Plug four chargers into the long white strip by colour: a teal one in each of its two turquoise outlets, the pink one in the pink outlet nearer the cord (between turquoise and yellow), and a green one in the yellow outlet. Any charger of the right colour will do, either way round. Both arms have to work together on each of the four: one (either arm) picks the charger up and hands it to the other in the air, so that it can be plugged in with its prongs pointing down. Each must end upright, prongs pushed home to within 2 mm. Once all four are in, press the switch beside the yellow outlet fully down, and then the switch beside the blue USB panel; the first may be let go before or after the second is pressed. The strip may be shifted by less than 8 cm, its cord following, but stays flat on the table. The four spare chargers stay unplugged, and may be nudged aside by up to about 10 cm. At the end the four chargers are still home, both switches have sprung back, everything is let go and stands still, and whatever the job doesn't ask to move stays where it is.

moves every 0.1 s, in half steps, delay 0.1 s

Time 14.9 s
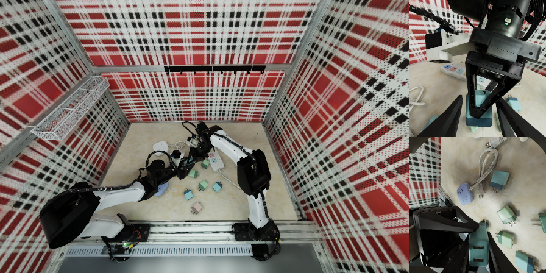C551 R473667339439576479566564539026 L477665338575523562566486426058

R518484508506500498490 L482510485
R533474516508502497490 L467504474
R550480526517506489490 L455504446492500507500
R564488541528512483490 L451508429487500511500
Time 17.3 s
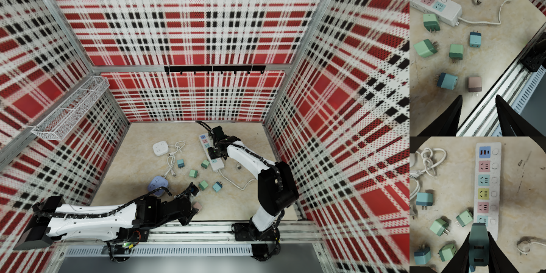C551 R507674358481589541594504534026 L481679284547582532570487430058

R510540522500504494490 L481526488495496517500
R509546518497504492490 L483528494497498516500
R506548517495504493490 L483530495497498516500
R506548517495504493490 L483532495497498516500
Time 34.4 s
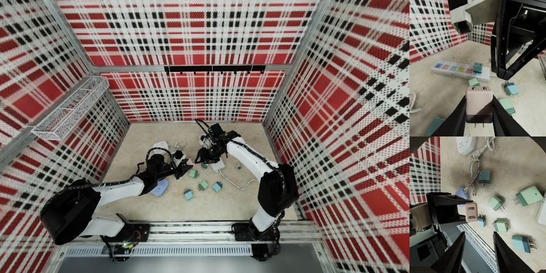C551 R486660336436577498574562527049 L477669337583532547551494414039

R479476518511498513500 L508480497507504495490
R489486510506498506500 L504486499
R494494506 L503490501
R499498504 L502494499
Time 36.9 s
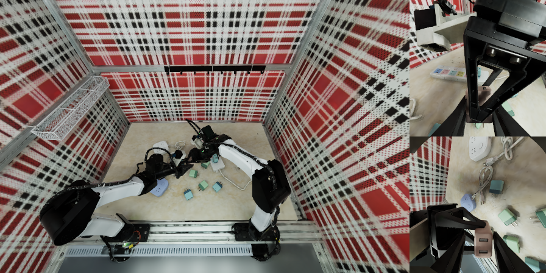C551 R474663338431573500568565533049 L477666337584528546549495413039

R504516499
R504516499
R504514499
R501506502500502500460
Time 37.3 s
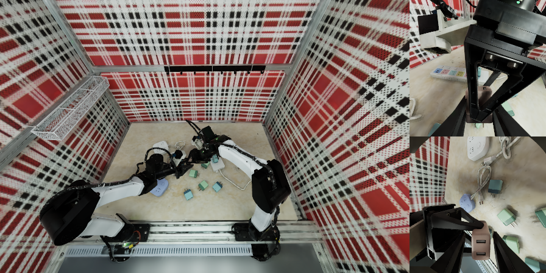C551 R474664338432573500569565531049 L477666337584528546549495413039

R501502502500500500460
R500500500500500500469
R500498500500500500475
R500498500500500500475
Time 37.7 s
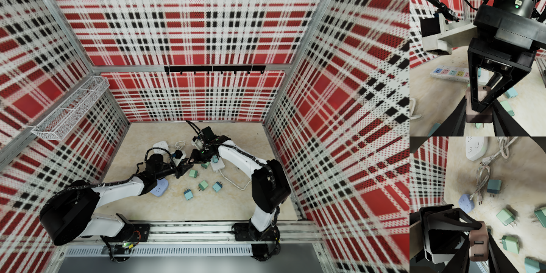C551 R474665338432573500570564531026 L477666337584528546549495413039

R500498500498500501475
L500500500500500500520
L502500499500500500520
L500500500500500500518
hold
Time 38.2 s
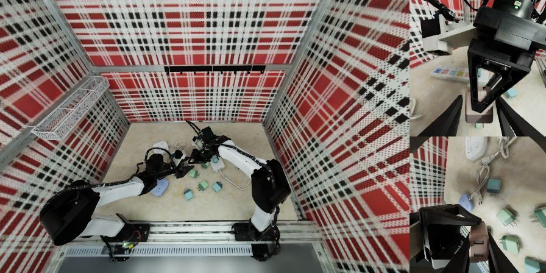C551 R474665339432574500570564531026 L477666337584528546549495413058

R500496500
R500496500
R518484508504500499490 L481494490
R537472514507502495490 L463488480
R553478534515504484490 L458496462493498509500
R565488557525506476490 L462518448483498519500
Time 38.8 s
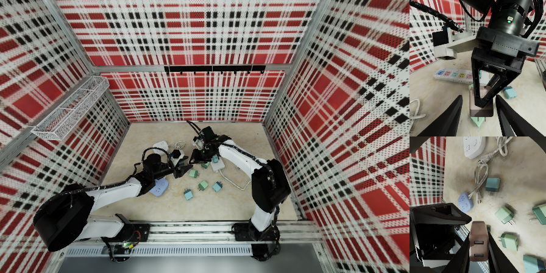C551 R476665339434575500571563530026 L475662336584525548550497413058

R551494547523504477490 L477538455480498520500
R553508551526506471490 L498564458470494530500
R557520558526506467490 L518582457463490539500
R551518554523506470490 L519574463468490535500
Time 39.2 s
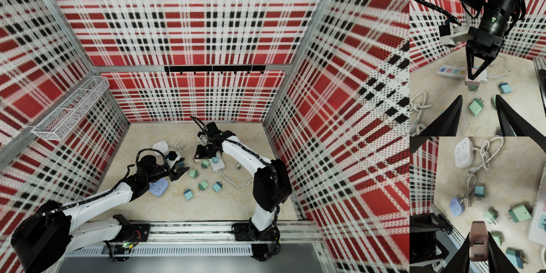C551 R484664346443582511579551534026 L474663328581536546551496414058

R557518564526508467490 L518556472470486534500
R561518569529510464490 L515558476469480537500
R551514558526508471490 L511552479472482534500
R556516567527508469490 L515558476469482537500
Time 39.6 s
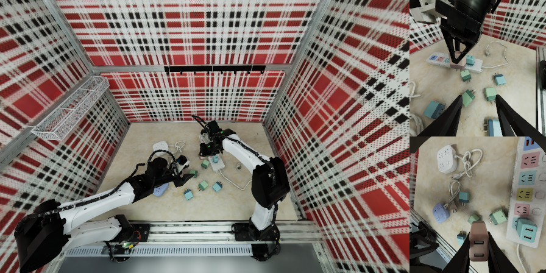C551 R490667353455587520586537535026 L478666324575549545554495416058

R560514576530510466490 L511568472466480542500
R551510569528508471490 L510562475471482536500
R553510570530508470490 L509562471471482536500
R553508570530508470490 L503564473471480538500
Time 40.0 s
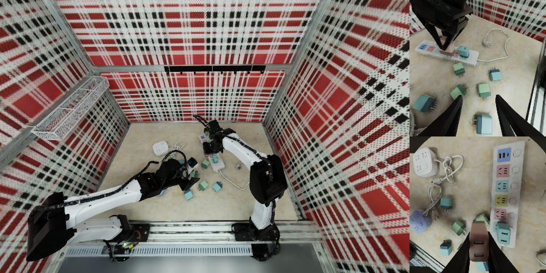C551 R498672361470590530592520534026 L483670319563565542559494419058

R548508568528508473490 L507558474473482536500
R541518555521506475490 L504556475476484534500
R532522541516504479490 L496556478477484532500
R526522531511504483490 L494556479479486531500
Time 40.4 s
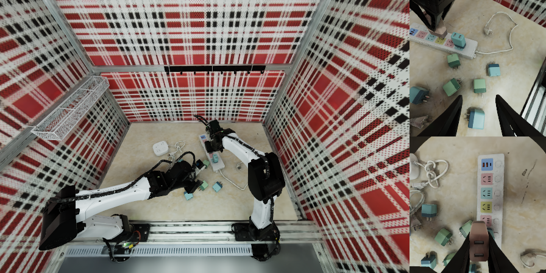C551 R502675367480590538594507533026 L487674316552577538564495423058

R522522526510504486490 L493552481482488526500
R520516520507504489490 L488542485487490522500
R518518515505502492490 L488540490488492519500
R516520509502502493490 L488540491489492517500
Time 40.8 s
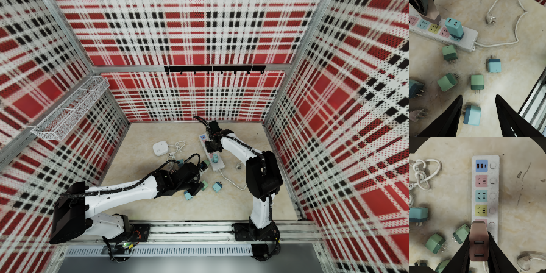C551 R503677369483590539595503532026 L488678314545582535566496425058

R515522507502502493490 L491544493491494516500
R515526505500502494490 L489546493491494516500
R517528505499502492490 L491544493491496516500
R515522505500502494490 L492536495492496514500
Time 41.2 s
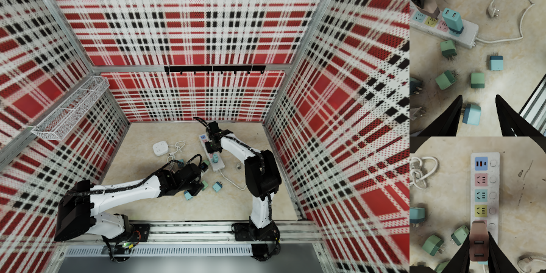C551 R504679369484591538595503532026 L488681314542584534567496426058

R515516505502502493490 L492528495493496511500
R515510505502502495490 L492524495495496508500
R515508507504502494490 L492522495495496508500
R515508505504502494490 L492522495495496508500
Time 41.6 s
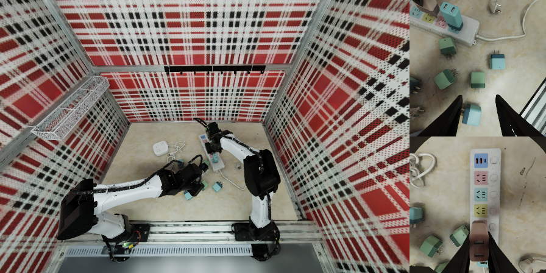C551 R504680369484591538595503532026 L487682314541585533567496426058

R515508505502502495490 L492522495495498508500
R513504506 L494520494496498508500
R508500505 L494514496498498505500
R504500505 L497506497
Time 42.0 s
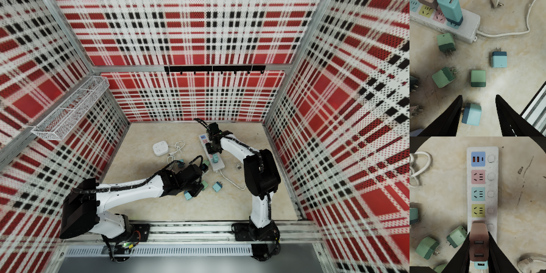C551 R505681370486591538595501532026 L487684313538587532568497427058

hold
hold
hold
hold
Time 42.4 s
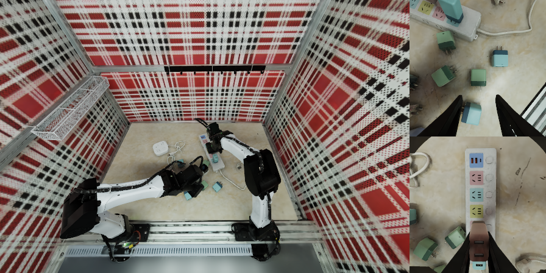C551 R506681370487591539595500532026 L486684313537587532569497427058

R502502495
R507502491
R507502489
R507498489
R502488495
R502482499
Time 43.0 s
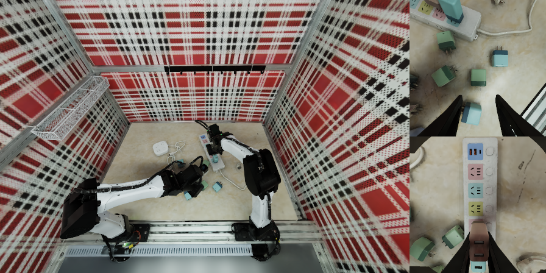C551 R507684369488592537595500532026 L486684313537587532569497427058

R500480500
R500480500
R500480500
R500482500
R500482500
R500484500
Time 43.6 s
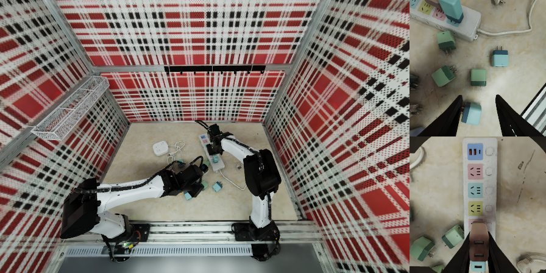C551 R507683369488592537595500531026 L486684313537587532569497427058

R498490501
hold
hold
hold
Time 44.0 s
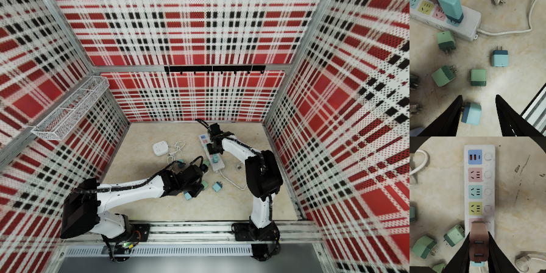C551 R507682369487591539595500531026 L486684313537587532569497427058

hold
hold
R497504499
R496504499
R496504499
R496504499
R496504499
R496504499
R496504499
R497504499
R498504501
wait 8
R500506500
R499510498497498499490
R499514498
R499516498497498497490
R499516498
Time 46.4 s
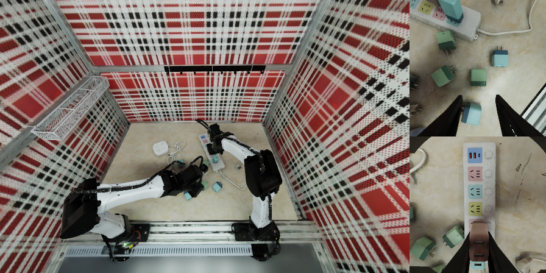C551 R507683369488592538595500531026 L486684313537587532569497427058

R501518496495500498490
R501518496
R502520495495500498490
R501514496
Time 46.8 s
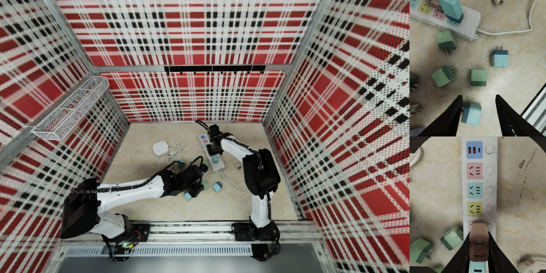C551 R507685369488592537595500531026 L486684313537587532569497427058

R502516495
R502516495497498497490
R502512495
R502512495
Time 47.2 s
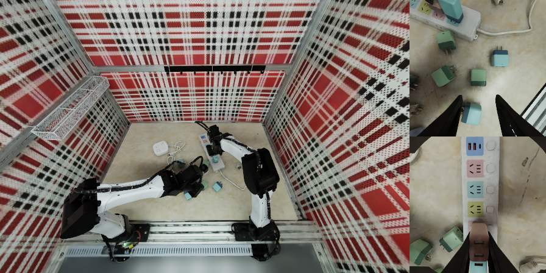C551 R507687369488593535595500531026 L486684313537587532569497427058

R502508495
R502508495
R502508495
R502508495
R502508495
R502508495
R502508495
R502508495
R502508495
R502508495
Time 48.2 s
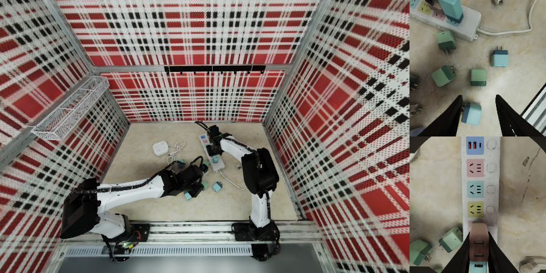C551 R507687369488593535595500532026 L486684313537587532569497427058

R502508495
R505512492495500498490 L515518512501502502500
R506518487495500498490 L528536524
R510530479490500495490 L540554534503504503500
R513542472485500495490 L550552544505506502500
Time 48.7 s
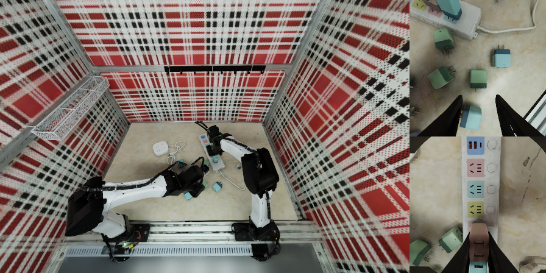C551 R507687369488593536595500532026 L488691313534589530568498427058

R517552464480500492490 L545534537506506500500
R520564456475500490490 L534522530504504499500
R519554459478500491490 L521518522502502499500
R519552459478500491490 L513520519499500503500
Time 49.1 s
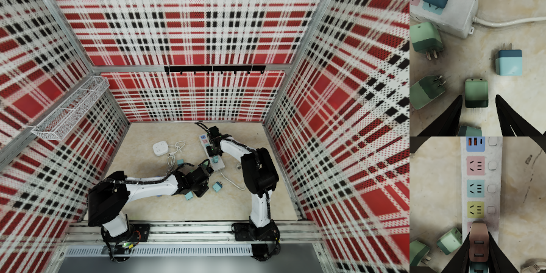C551 R507689369488593536595500532026 L492698316533590529566500425058

R519552459478500491490 L511520517
R519552459478500491490 L508518516499500503500
R516540467482500492490 L508510516
R512532474485500495490 L508504516
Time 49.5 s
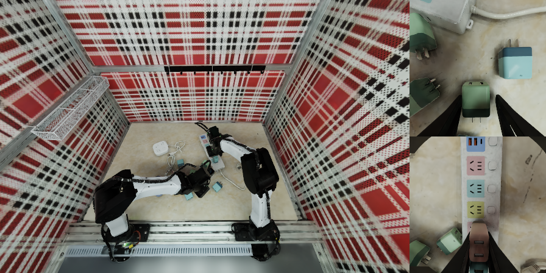C551 R507689369488593536595500532026 L492702316531591528566501425058

R511524479488500496490 L508500516
R508518482490500495490 L508496516
R510518481490500495490 L508498516
R509514484490500497490 L505498515
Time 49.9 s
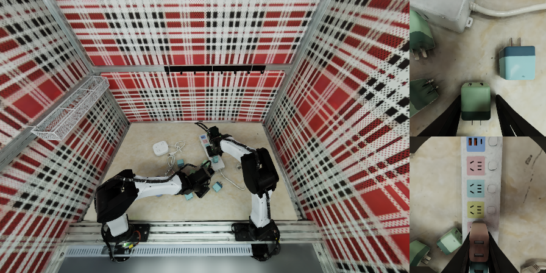C551 R507689369488593536595500532026 L492702316531591528566501425058

R508510486492500496490 L505498515
R507504489495500498490 L505498513
R505500492 L505498507
R504496494497500499490
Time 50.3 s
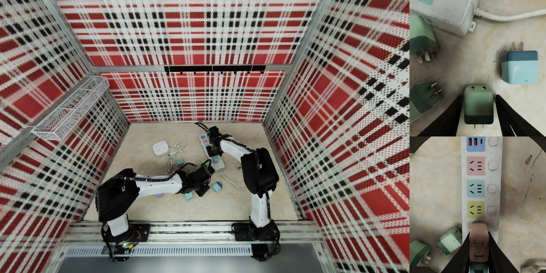C551 R507689369488593536595500532026 L493702318531591529567501425058

R504496494
R504496494
R504496494
R504496494
R504496494
R504496494
R504496494
R504496494
R504496494
R504496494
R504496494
R504496494
R504496494
R503496497
R501498497500500500525 L500500500499500503460
R499500498500500500525 L500500500499500503460
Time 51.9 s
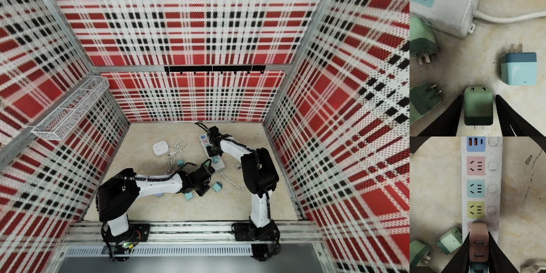C551 R507689369488593535595500533027 L493702318531591529566501425049

R500476500505500502522 L499478498503500497461
R497450510515500507500 L497456497505500492462
R493420511523500511500 L497420499511500483462
R491388512529498515500 L496388501516500475490
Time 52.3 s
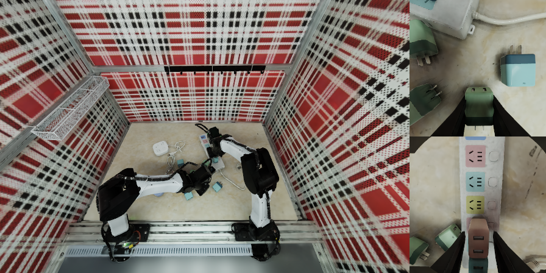C551 R508689366489594533594499533050 L494700318533590529566500425039

R487378498517492524500 L483384512523496464490
R485388482502486529500 L470398524528494460490
R477408466484480533500 L458424537529492457490
R476416458475476537500 L460430547532492454490
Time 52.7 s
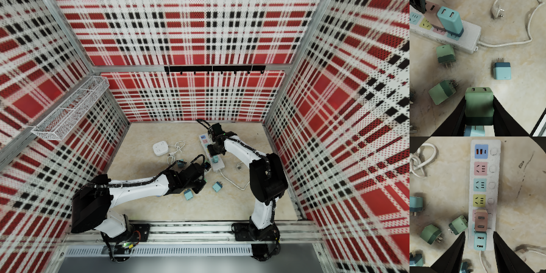C551 R507677363482592534593504537050 L490686319544581538568497426039

R463418450471474538500 L468424552535492449490
R449422442469472539500 L474414552539494443490
R431430440467472538500 L478406551541496443490
R422442439464472536500 L479404548541496443490
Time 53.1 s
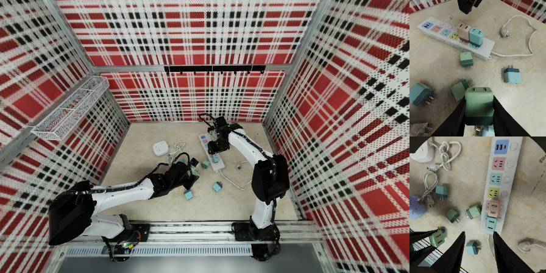C551 R503665356464592515586526545050 L481681328556565552572493431039

R433460452470480530500 L492414537534500453490
R426462450472480529500 L495416532533500456490
R421458452476482528500 L494420525532502461490
R415452461478482527500 L487426522531500463490
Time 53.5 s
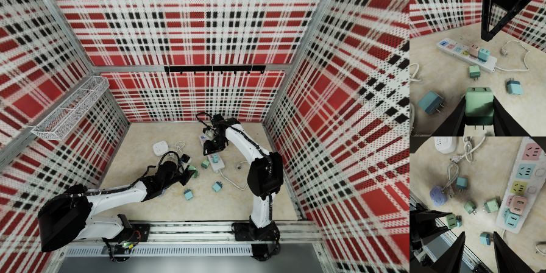C551 R496662350456590499579540546050 L478676333563550559573488432039

R435460473485488523500 L491432516525500470490
R444466476486490520500 L496434512524502472490
R454468479486492520500 L496438508521502475490
R451468484488492519500 L494448506518502479490
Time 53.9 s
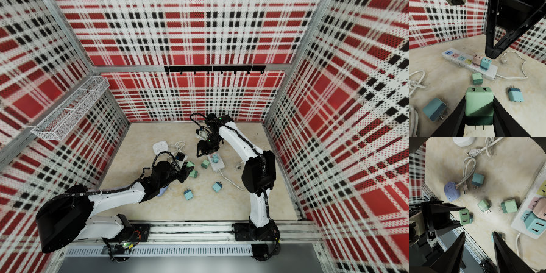C551 R488659346450586488573549548050 L476672336567539563572486432039

R452470486490492519500 L495454504517502481490
R458472485492494518500 L494456502515502484490
R464474490495496517500 L496460499513500484490
R467474491495496517500 L496464499512500487490
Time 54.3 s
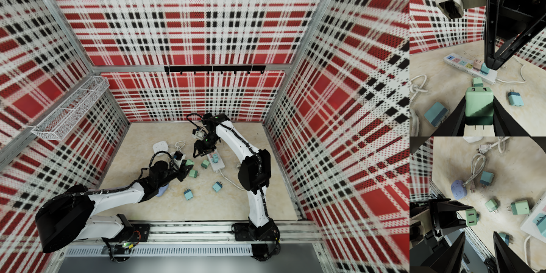C551 R483657343448583481570554547050 L476669337569534565572485432039

R466474495497496516500 L494466500512500487490
R464474496497496516500 L494466500512500487490
R466476493497496514500 L492468501510500488490
R471478496497496514500 L495470498510500488490
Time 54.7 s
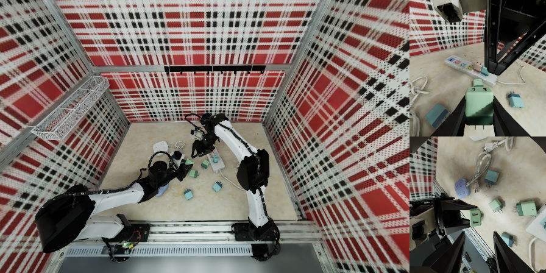C551 R481656342446581478568557547050 L475668338569531565572485432039

R476480498498498513500 L495470498509500488490
R479482501500500513500 L497472497509500490490
R482482502500500513500 L497474497507502491490
R482484502502500510500 L497474497507502491490
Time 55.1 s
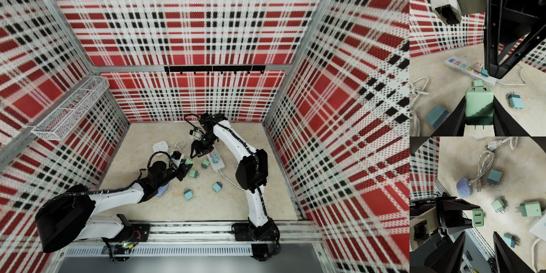C551 R480656341446581477567558546050 L475668338569530566571485432039

R482484502502500510500 L497474497507500491490
R484484504502500510500 L497476497507500491490
R487488505503500508500 L499478498506500494490
R491492505502500506500 L499486498
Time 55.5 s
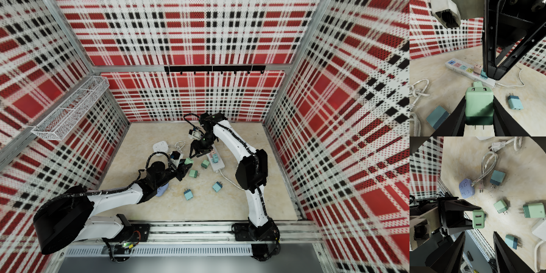C551 R478654341443579476565561546050 L475665338570526566571485431039

R495496504 L500496500
hold
L500504500
L500506500
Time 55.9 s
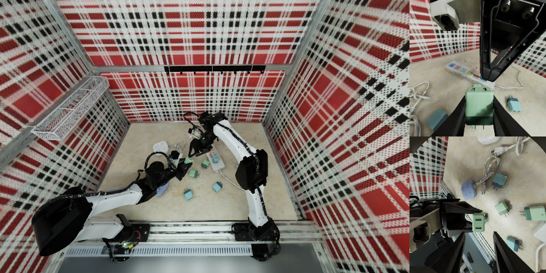C551 R478653342442578477564562547050 L475663338571524567571485431039

R501504502 L500506500
L500506500
L500504500
L500504500
L500506500
